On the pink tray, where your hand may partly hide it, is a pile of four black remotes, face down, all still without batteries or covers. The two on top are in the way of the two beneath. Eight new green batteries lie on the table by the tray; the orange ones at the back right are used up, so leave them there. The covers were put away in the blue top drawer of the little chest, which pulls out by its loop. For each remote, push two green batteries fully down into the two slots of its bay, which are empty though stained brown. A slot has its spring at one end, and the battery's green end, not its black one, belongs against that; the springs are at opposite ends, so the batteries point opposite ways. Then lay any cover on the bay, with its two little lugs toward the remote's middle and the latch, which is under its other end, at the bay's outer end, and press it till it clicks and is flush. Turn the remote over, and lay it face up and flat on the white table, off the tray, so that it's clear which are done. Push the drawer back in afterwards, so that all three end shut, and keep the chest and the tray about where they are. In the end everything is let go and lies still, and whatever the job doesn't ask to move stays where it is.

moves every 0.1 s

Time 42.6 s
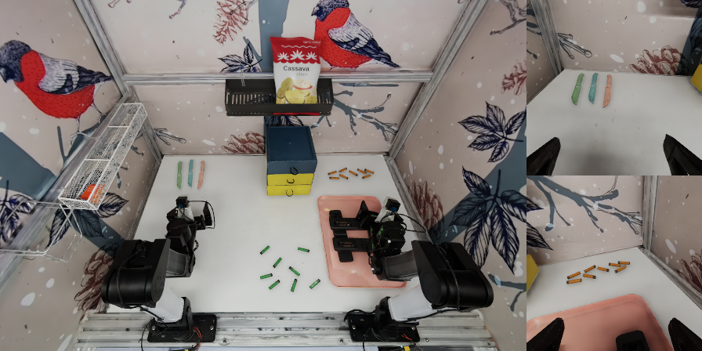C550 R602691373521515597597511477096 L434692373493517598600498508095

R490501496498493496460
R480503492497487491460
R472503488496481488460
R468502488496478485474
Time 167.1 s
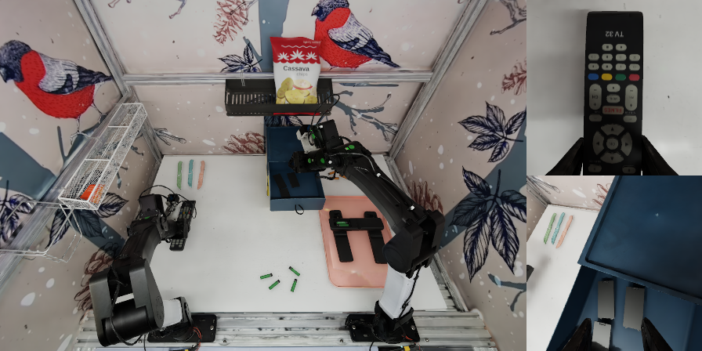C550 R526658392457573553589526536047 L424704354508588547600492498048

R507526497494504486500 L486533504497497508490
R506525496495504486500 L493539501497498506490
R505521497496503489500 L497538496496498503490
R506524497496504488500 L501529496497499501490
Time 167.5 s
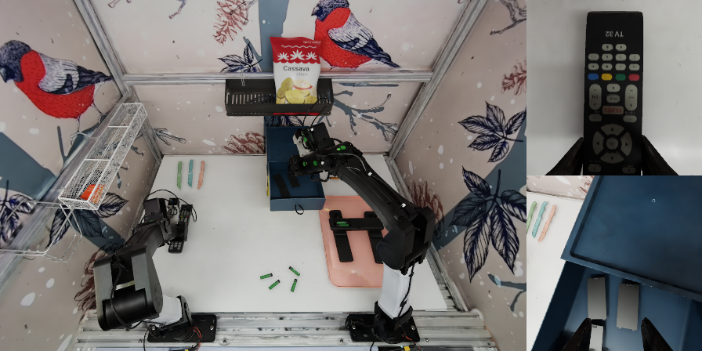C550 R526662392466578553593518533047 L420713355500589546600500501048

R506525498496504487500 L501520499
R505526498495505487500 L503517499
R505525497495504488500 L504518496497500498490
R507522496495504489500 L506519493496500497490
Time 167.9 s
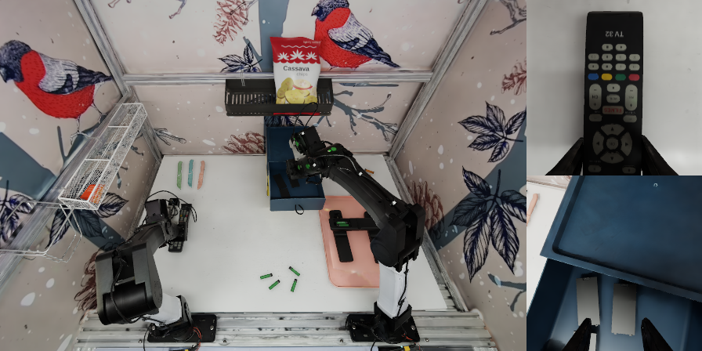C550 R525668393476581553595509530047 L419714357498588548600502502048

R508519495496504490500 L506519492496500497490
R507517496496504491500 L507519491496500497490
R506517495496504492500 L507518491496500497490
R506518496496504492500 L506518492496500497490
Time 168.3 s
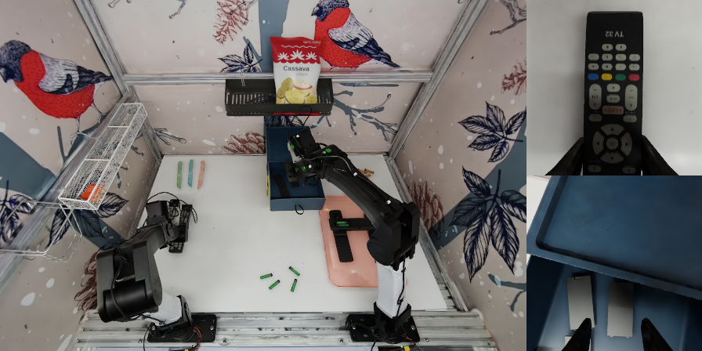C550 R525671393482583553596503528047 L419716356497588548600502502048

R506516495496504493500 L506516492496500497490
R506513495496503495500 L506515492495500497490
R506510495496503496500 L507514491495500497490
R506509495496502497500 L507514491495500496490
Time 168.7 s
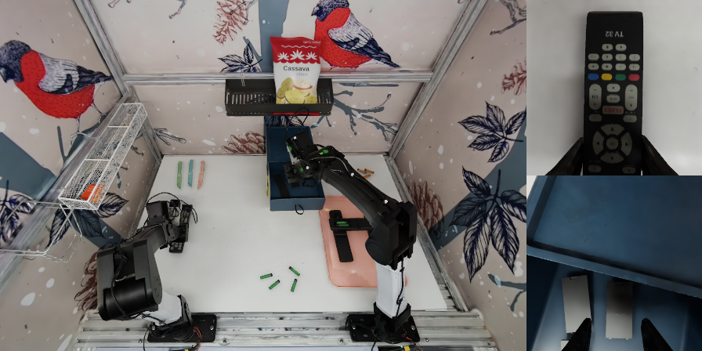C550 R525672393485583553596501527047 L419717357497588548600502502048

R505509495496502497500 L507514491495500496490
R505509495496502497500 L507514491495500496490
R504508496497501497500 L506512491496500497490
R503506497498501498500 L505507494498500497490
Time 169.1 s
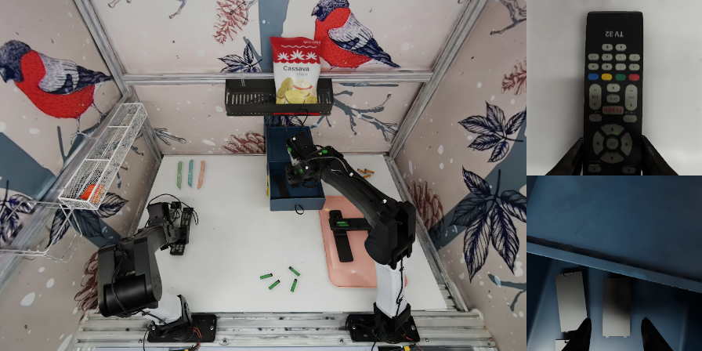C550 R527674392487585551597499525047 L419719355498589546600501502048

R501502498 L504504496
L504503496
L504503496
L503503496
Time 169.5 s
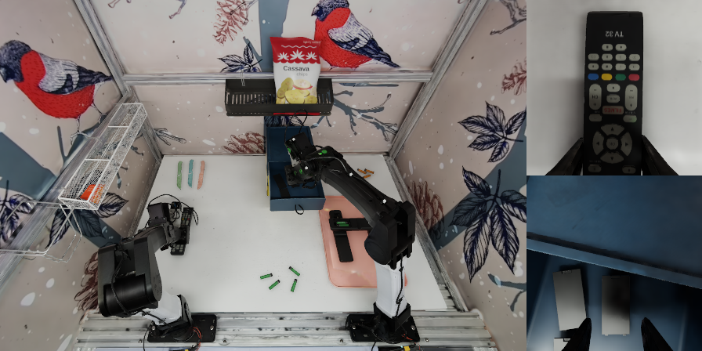C550 R527674391488585551597499525047 L420719356499589546600500502048

L503503496
L502503496
L502503496
L502503496
L502503496
L502503496
L501503496
L501503496
L501503496
L501502496
L501502497
L501502497
L501502498
L501502498
R500504500498499500500 L500501499
R500508500496499499500 L500500499
R500512500494499499500 L500499500
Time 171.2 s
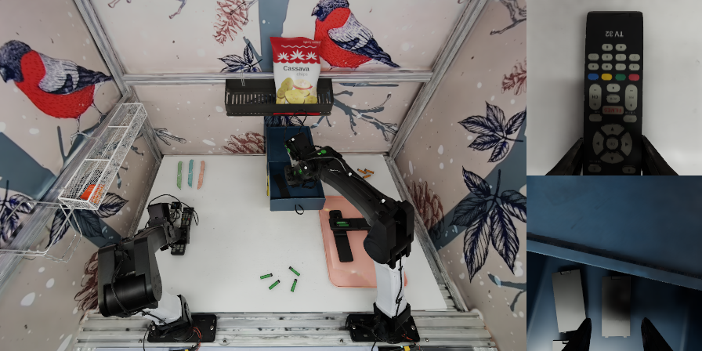C550 R526675392489586550597498525047 L420719356499588547600500502048

R501513499493499499500 L500498501500500500490
R502510497494499499500 L500498501
R503508496495499500500 L500498501
R502507497497499501500 L500498501
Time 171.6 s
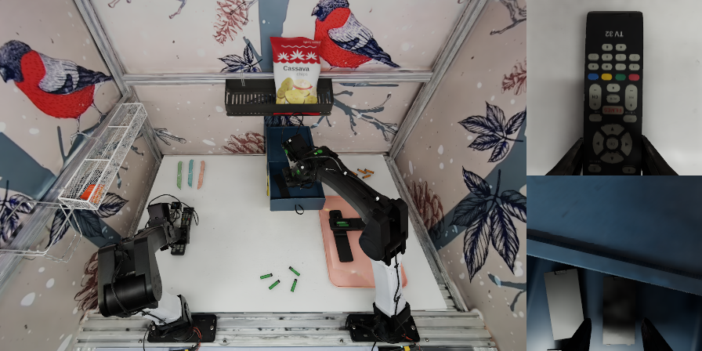C550 R526678391490588546597498526047 L420719356499588547600500502048

R502506498 L499498501
R502509497 L500498501
R502510498 L500498501
R501507499 L500498501
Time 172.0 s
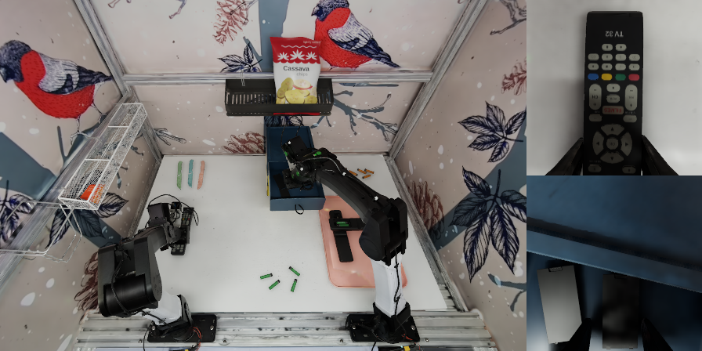C550 R526681391490589545597498526047 L420719356499588547600500502048

R501502499 L499498501
R503502497 L499498501
R503502496 L499498501
R503502496 L499498501
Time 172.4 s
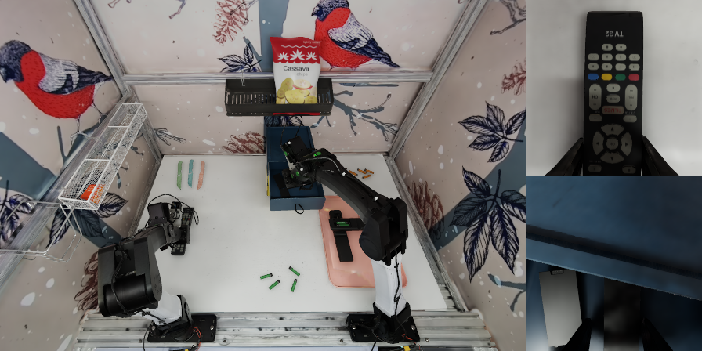C550 R526681392489588546597498526047 L420719355500589546600499501048

R503502496 L499499501
R504502496 L499498501
R504502496 L498499501
R504502496 L499499501
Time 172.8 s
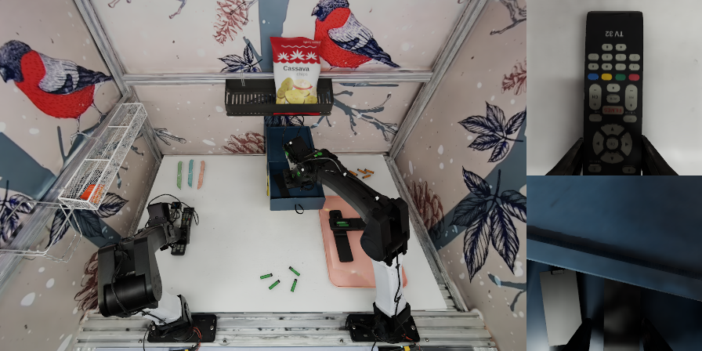C550 R526681392488588546597500526047 L420719355500589546600499501048

R503502496 L499499501
R503502496 L498499501
R503502496 L498499501
R503502497 L499499501
R503502497 L499499501
R503502497 L499499501
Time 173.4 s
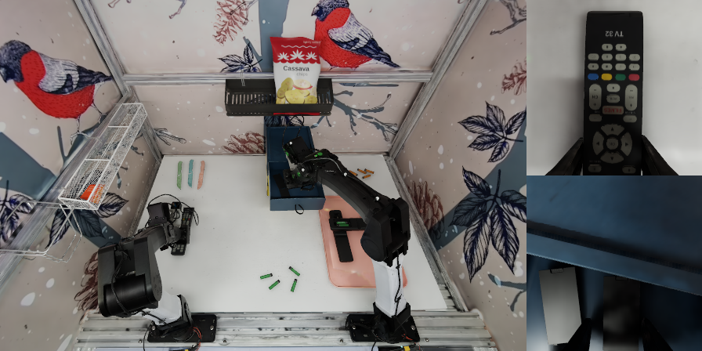C550 R526681391488588546597500526047 L420719355500589546600499501048

R502502498 L498499501
R502502499 L499499501
R501502499 L499499501
L499499501
L499499501
L499499501
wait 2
L499498500
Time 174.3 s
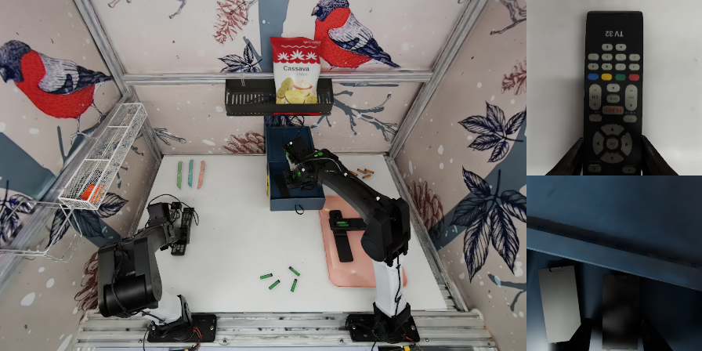C550 R526681391488588545597500526047 L420719355500589546600499501048

L500496500
L500496500
L499497502
R500501500500500499477 L499497503501500500521
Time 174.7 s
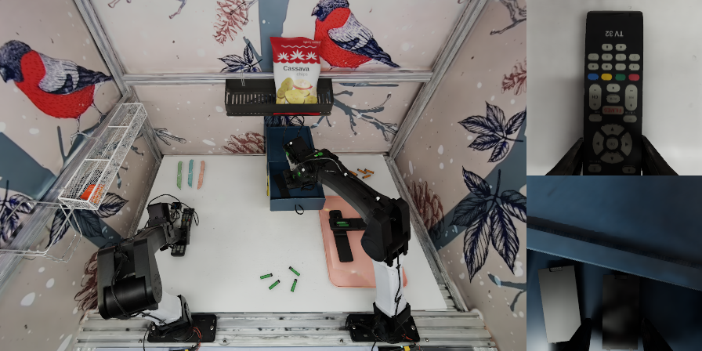C550 R526681391488589545596500526042 L421719354500589545600499501050

R500501500500500499477 L499497504501500500521
R500501501500500499487 L499497505502500500517
R500501501500500499493 L497495508503500501500
R500501501500500499493 L497494509504500501500
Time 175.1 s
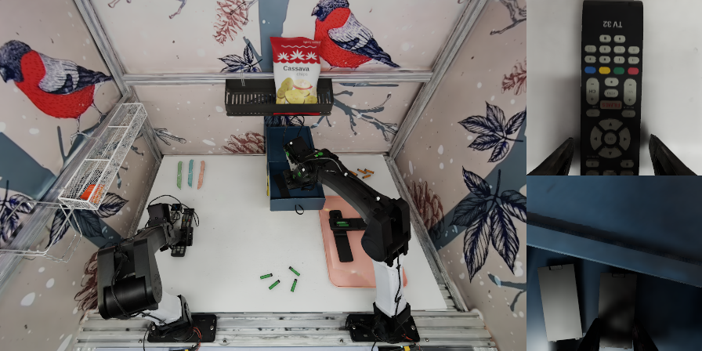C550 R526681390488589545596500526031 L421719353501590543600498501068

R500501501500500500493 L497494509504500501500
R500489503500498500490 L497493509504500501500
R501477503500496499490 L498491508503500501500
R505473491501491500504 L499491506
R507470481503486502500 L499491503
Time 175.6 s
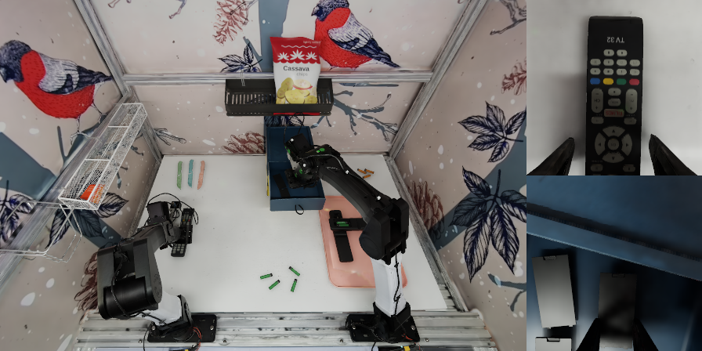C550 R529680388491591540595496530031 L420718355500589545600499501068

R507470473504484503500 L500493501
R512458476506481506490 L500493499
R516452484508479507490 L501494499
R516455490508480507504 L501494498
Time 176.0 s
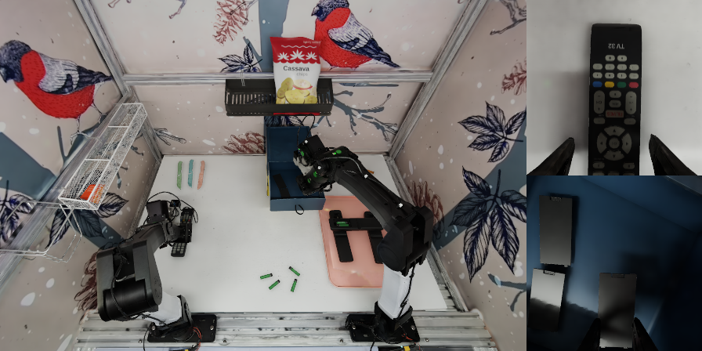C550 R538674379487593535589495545030 L420716356500589546600499501068

R519456496507479506500 L501492499
R519458498506478506500 L501491499
R523457500506477505500 L500490499
R532458500507477505500 L501489498
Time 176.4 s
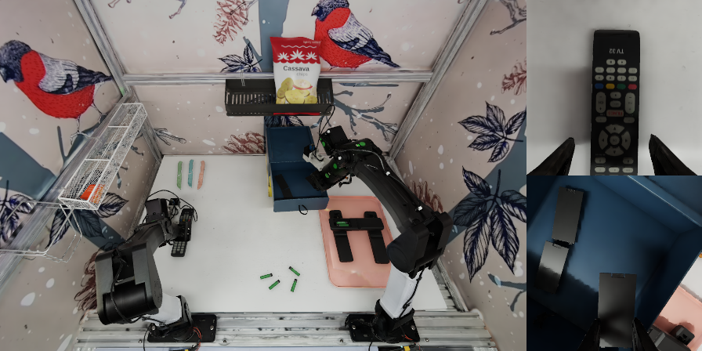C550 R547667378478593531579499561031 L420714356500589546600499501068

R536462498507477504500 L501488497
R532466497507477504500 L501488497
R524477495508475505500 L501488497
R520489496509474506500 L501488497
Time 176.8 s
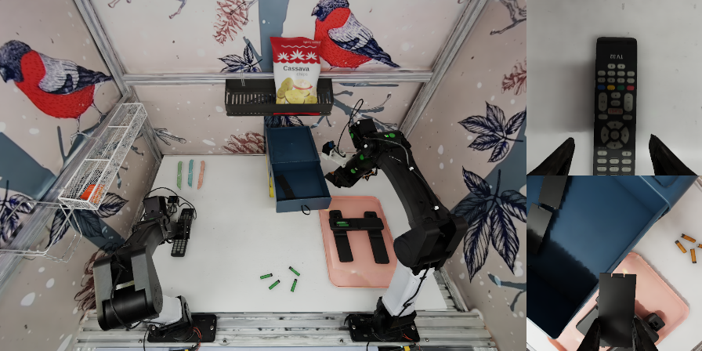C550 R562664377474594525568499573031 L420710356500589546600499502068

R519500496508474506500 L501489497
R516508496509474505500 L501489497
R512511497510474506500 L501488497
R509513498512475506500 L501488496
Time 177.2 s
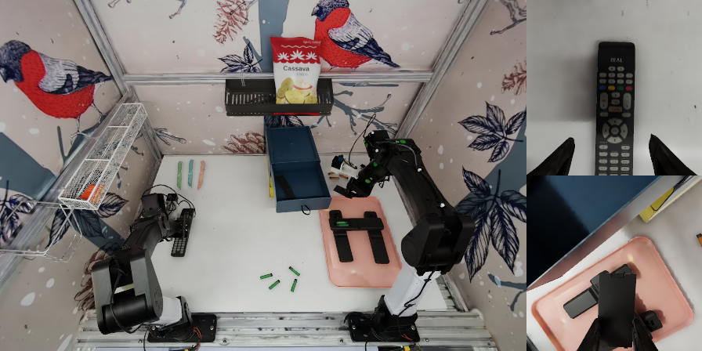C550 R572674372469594512551505586031 L420707356500589546600499502068

R506514501514476506500 L501488497
R504515503515476506500 L501488497
R502516503515476506500 L501488496
R502518504515477506500 L501488496499500500512
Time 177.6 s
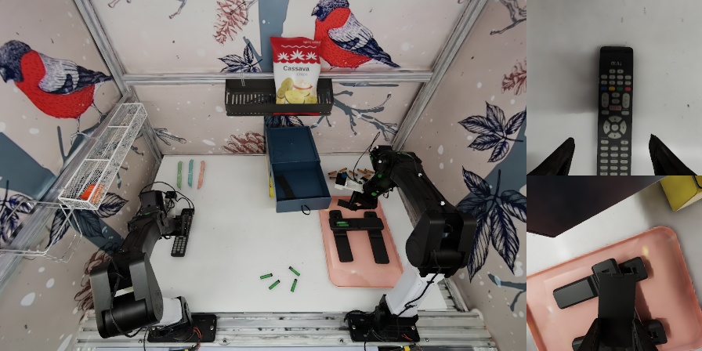C550 R576686367465594504532508594031 L420703356500589546600499502071

R503520504515477506500 L501488496499500500512
R503518505514479505500 L501489497499500499507
R500508509514483505500 L501491497
R499506511513486505500 L501492497
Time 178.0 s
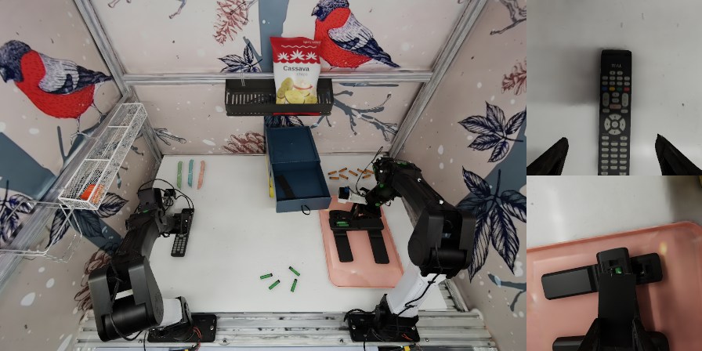C550 R580695364463593501515505599031 L420700356500589546600499502080

R498507511512487505500 L502493497
R499510509510489505500 L502493497
R498509509509490504500 L502493497
R498507510508492504500 L501493498
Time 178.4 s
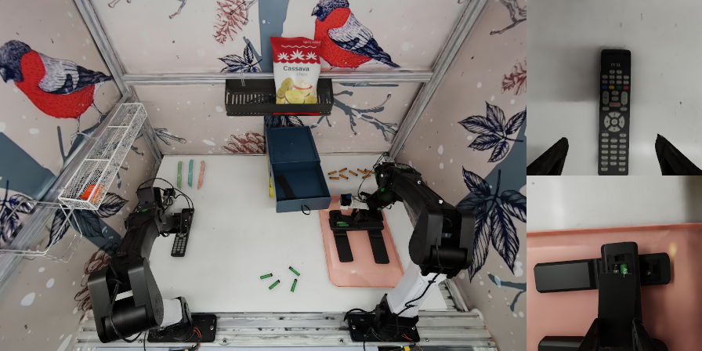C550 R581700363463593499504502600031 L420699356500589546600499502080

R497505510507494504500 L501494498
R497504510507495504500 L501494499
R497504510507495504500 L502495498
R497504510507495504500 L502495499
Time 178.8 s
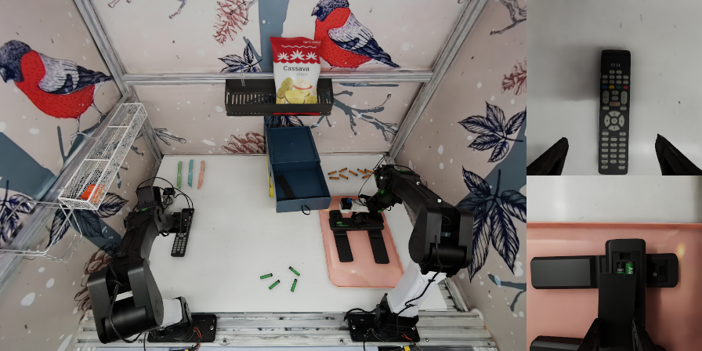C550 R582702362462593498499502600031 L420698356500589545600499502080

R497504510506496504500 L502494499
R496501510506497504500 L501495499
R496498511506498504500 L501495499
R495496511506499504500 L501496499
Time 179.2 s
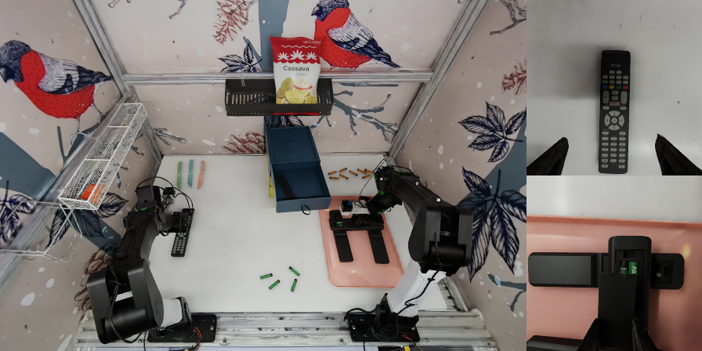C550 R583704361462593497496501600030 L420698356500589545600499502080

R495496511506500504500 L501497499
R494496511506500504500 L501497499
R494496511505500504500 L501498499
R495496510505501504500
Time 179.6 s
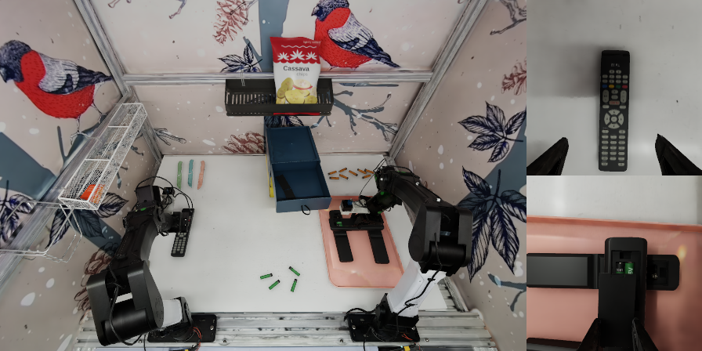C550 R582704363461592499495499600030 L420697355500589545600499502080

R496496508503501503500
R498497505
R499497503
R500498502
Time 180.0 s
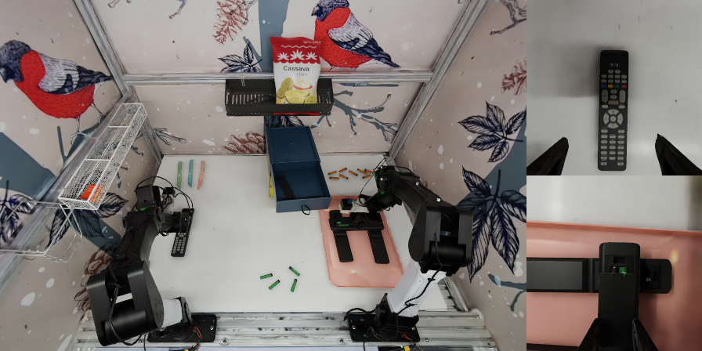C550 R581703364459591501496497600030 L421697355501589545600498502080

R501498502
R501498502
R501499502
hold
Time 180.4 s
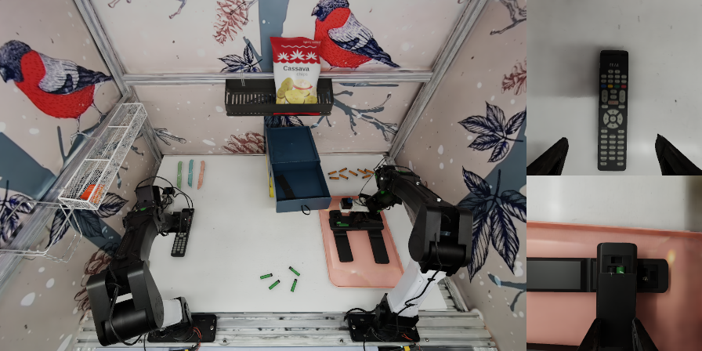C550 R581703364459591502496496600030 L421697355501589545600498502080

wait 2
R498501499
R495502499500499500500
R492503499
R492503499
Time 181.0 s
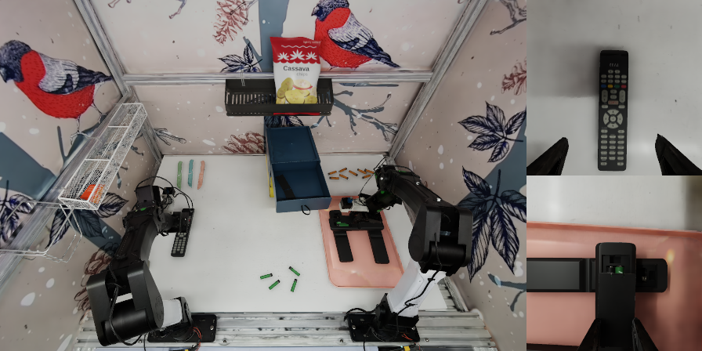C550 R581703365459591502496496600030 L421697355501589545600498501080

R490504498
R488504497499498501500
R487505497
R489505496
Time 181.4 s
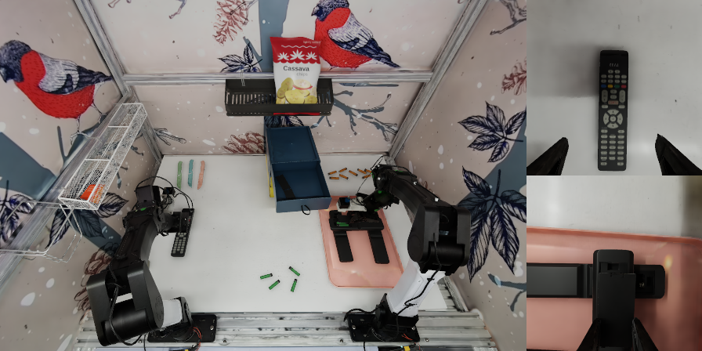C550 R579703365459591502495495600030 L421697355501589545600498501080

R491508496
R494511496
R495514495
R495515496
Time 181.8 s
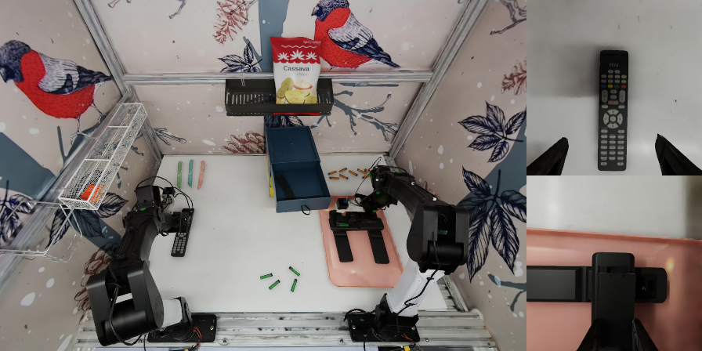C550 R578705365458591502495496600030 L421697355501589545600498501080

R494514496
R494513497
R494510496
R495508496
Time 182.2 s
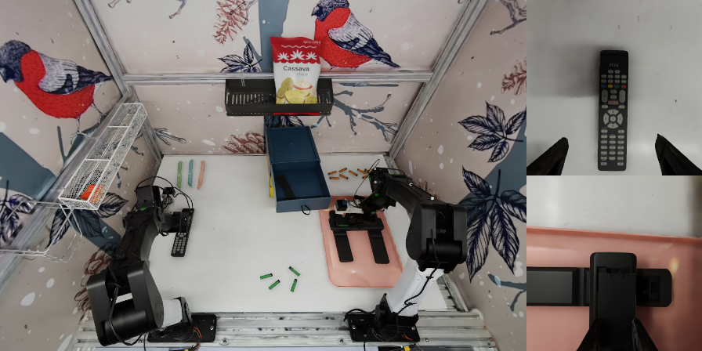C550 R578707366458591502495495600030 L421697355501589545600498501080

R495506496
R496506495
R496506495
R496506495
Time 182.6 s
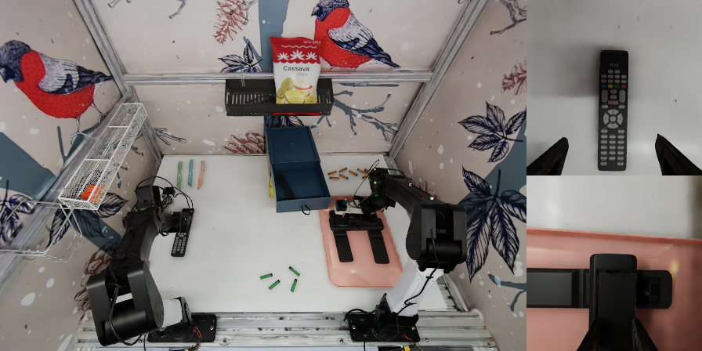C550 R578708365458591502495496600030 L421697355501589545600498501080

R497505496
R498503498
hold
hold
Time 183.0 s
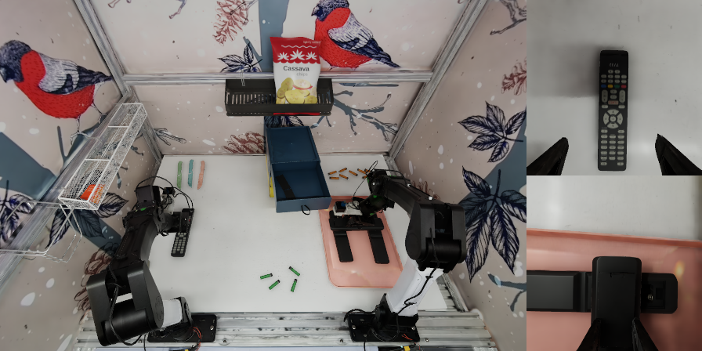C550 R577709365458591501495496600030 L421697355501589545600498501080

hold
R500500499500500500514
R500500499500500500513
R500500499500500500508
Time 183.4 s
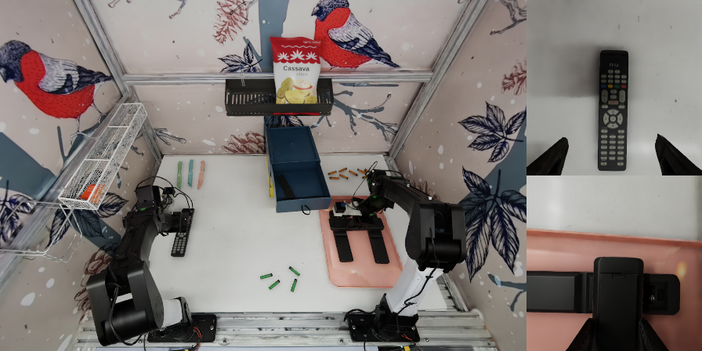C550 R577709364458591501495497600042 L421697355501589545600498501080

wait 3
R501496500
R502493501
R502491501
R502488501
R503485501
R503484502
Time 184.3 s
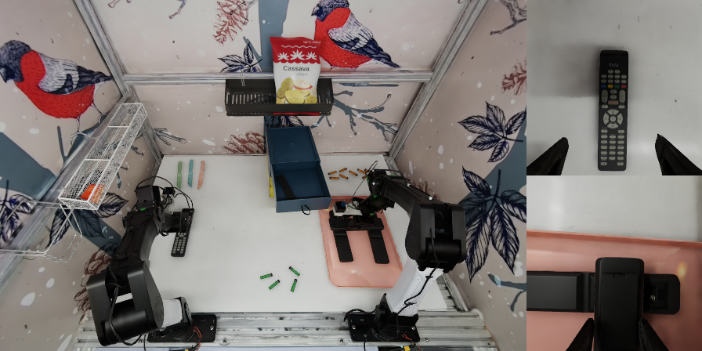C550 R577708364458591500495497600042 L421697355501589545600498501080

R500484501500500503500
R497485501499501507500
R496487501499501507500
R494489500498501509500
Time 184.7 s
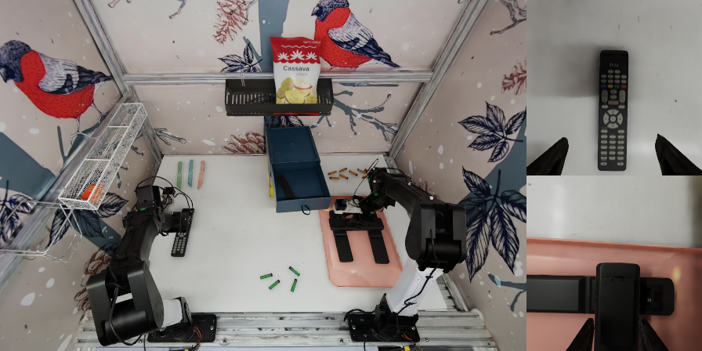C550 R575706364454589499495498600042 L421697355501589545600498501080

R493491500497501511500
R494492500497501510500
R496494501498500507460
R498494501499499505460
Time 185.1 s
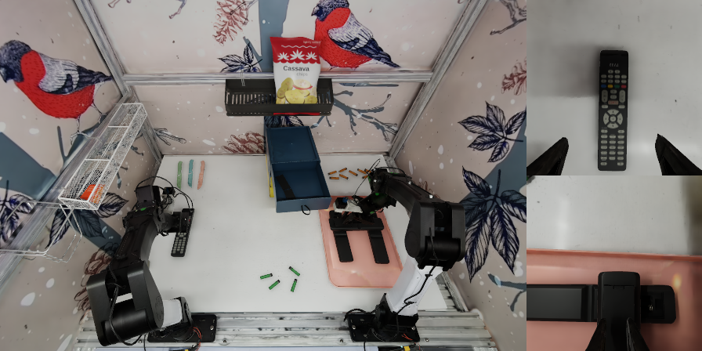C550 R574705364448585497496501600010 L421697355501589545600498501080

R500494501500499503480
R501495501
R502495501
R502496501
